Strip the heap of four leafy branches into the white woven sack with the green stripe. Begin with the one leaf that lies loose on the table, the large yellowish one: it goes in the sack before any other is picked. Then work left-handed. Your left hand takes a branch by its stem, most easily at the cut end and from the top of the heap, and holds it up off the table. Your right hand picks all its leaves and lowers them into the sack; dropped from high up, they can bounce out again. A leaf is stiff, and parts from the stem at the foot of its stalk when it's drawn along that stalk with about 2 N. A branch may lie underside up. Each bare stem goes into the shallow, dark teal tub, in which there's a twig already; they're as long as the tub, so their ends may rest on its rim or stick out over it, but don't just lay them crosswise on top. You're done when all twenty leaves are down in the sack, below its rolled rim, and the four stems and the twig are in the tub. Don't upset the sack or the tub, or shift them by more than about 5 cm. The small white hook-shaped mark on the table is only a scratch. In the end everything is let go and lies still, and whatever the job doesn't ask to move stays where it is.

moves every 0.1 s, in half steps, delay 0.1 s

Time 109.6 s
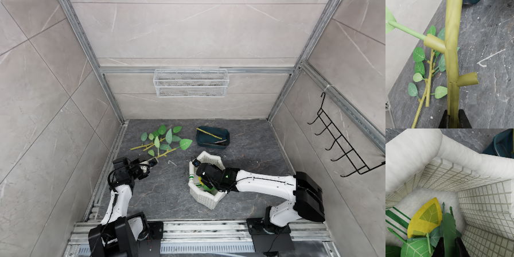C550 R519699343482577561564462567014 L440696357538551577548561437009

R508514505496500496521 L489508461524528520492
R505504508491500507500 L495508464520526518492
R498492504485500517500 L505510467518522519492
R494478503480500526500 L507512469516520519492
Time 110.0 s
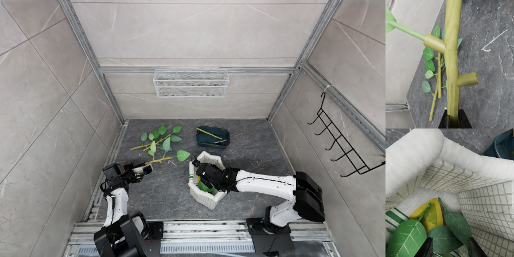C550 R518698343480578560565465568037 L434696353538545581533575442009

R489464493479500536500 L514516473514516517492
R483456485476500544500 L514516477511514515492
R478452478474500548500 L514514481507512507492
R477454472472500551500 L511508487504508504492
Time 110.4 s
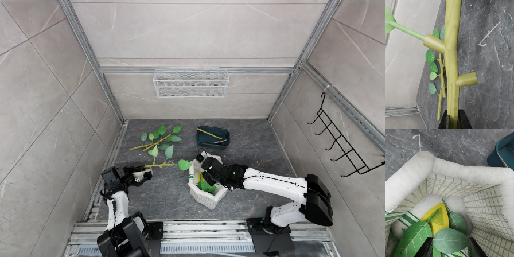C550 R517691342465577553570484570037 L434697350538544581523581446009

R477456466470500551500 L509508489502506500492
R476458460470498551500 L511508491500506498492
R478462458468498549500 L511508491500506496492
R478466458468498547500 L511508491500504496492
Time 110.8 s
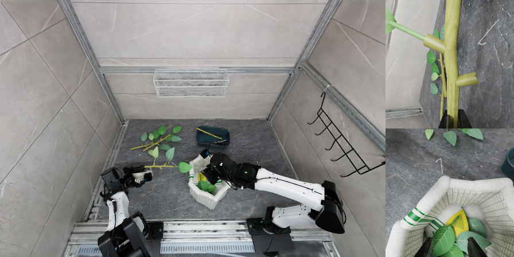C550 R514682338447572546571507570037 L434697350538543582521582447009

R475466462466498547500 L509508491498504496492
R473466466468498547500 L507506493
R478480478475500534500 L504502496
R477480484475500532500 L504502498
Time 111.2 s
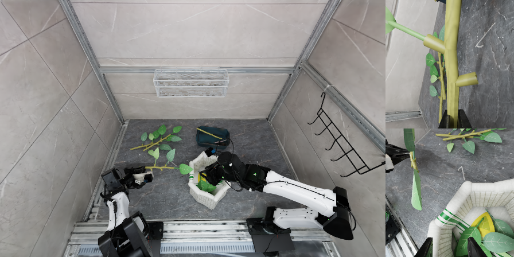C550 R511674332432563537566532568037 L435698349540543581521582447009

R475482490477500530500 L502502498
R475484492477498530500
R481490494484498523500
R482492498486498521500
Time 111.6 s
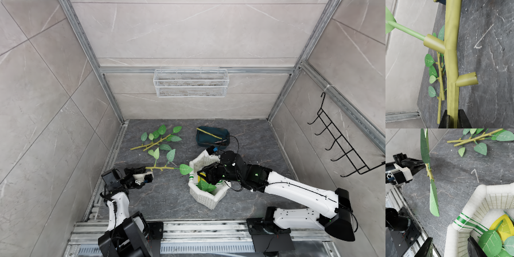C550 R508670330423556531561548563037 L436698349541543580521581446009

R482494500488498519500
R480494504486500519500
R480494504485500517500
R480498504485498517500
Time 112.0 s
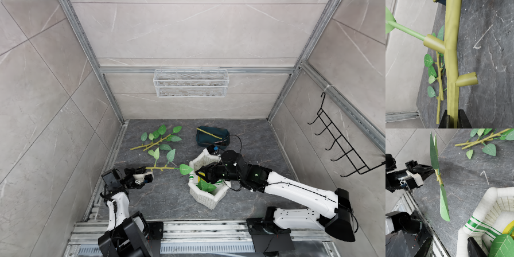C550 R506667330419550529556556560037 L436698349541543580521581445009

R480502506487498515500
R485508507491498511500
R488514505492498505500
R492518505
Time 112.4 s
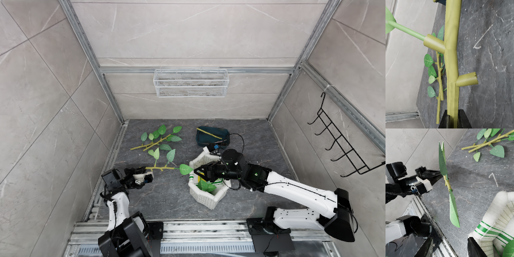C550 R504665330415546527552562558037 L436698349541543580521581445009

R495520507
R495520507
R495520507
R496518504
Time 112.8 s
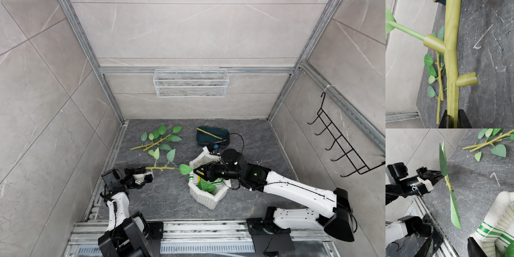C550 R504666330415546527552563558037 L436698349541543580521581445009

R498512502
hold
hold
hold
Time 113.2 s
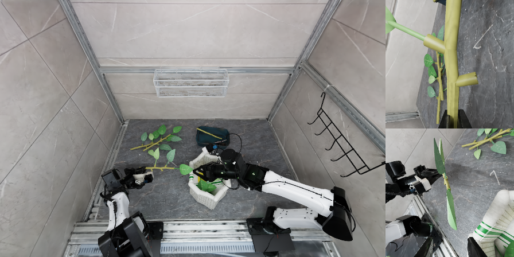C550 R503668331415547525552563557037 L436698349541543580521581445009

hold
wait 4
R494508505495492490500
R487514507488484483500
R473516508484476475500
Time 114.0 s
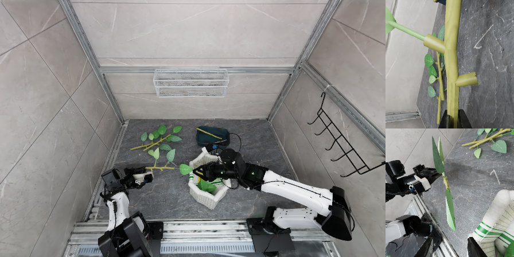C550 R503669331416549524553564556037 L436698349541543580521581446009

R464510503483470471500
R458512498488472477500
R459522494490476481500
R467526493493482487500
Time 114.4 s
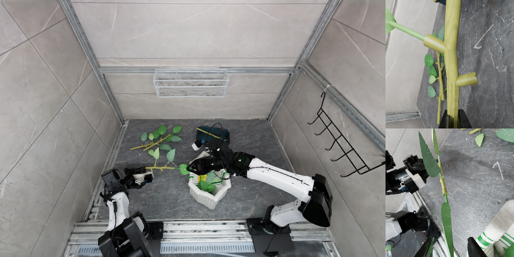C550 R495672335420559512554562557037 L436698349541543580521581446009

R467518493495488490500
R471504493500490496500
R475494494502492500500
R483488489502492500462
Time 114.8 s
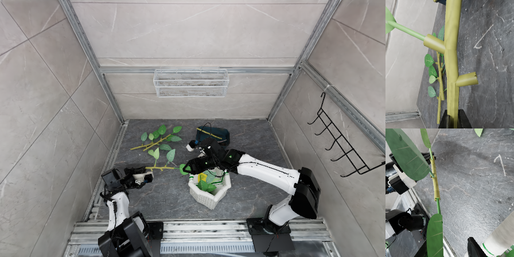C550 R491677337423564507556561556037 L436698349541543580521581446009

R485486489502494502462
R491488493504496500484
R495494494504498498491
R498494496504498498491
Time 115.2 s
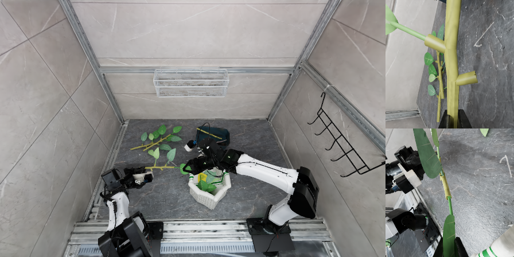C550 R490676336422562505554562557010 L435698349540544581521581445009

R498494498502498498491
R511484487504500496491
R526476478503504492491
R536470471503508492491
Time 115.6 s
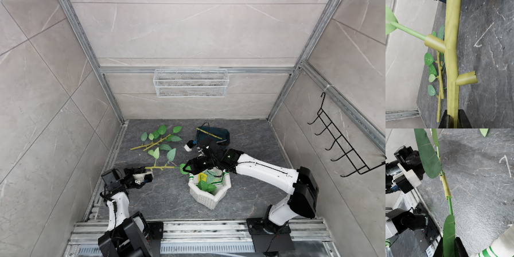C550 R490676336423563507555561558010 L435698349540544581521581445009

R545464466501508492491
R544464470501508494491
R538470475499510494491
R528482481498508496491
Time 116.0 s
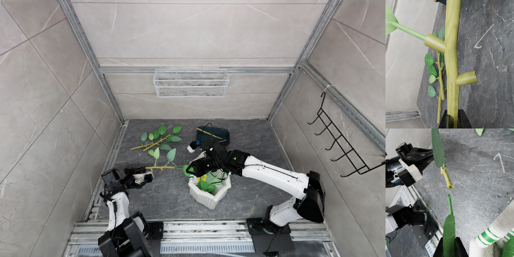C550 R494672332426566510558557558010 L435698349541543580521581446009

R519488486498506498491
R513488493
R511488493
R509486491
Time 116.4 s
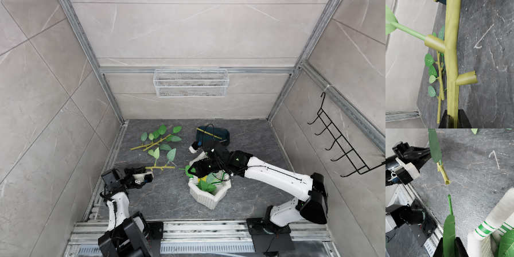C550 R496672331427568511561556556010 L435698349541543580521581446009

R509486491
R507488491
R505492493
R502500496
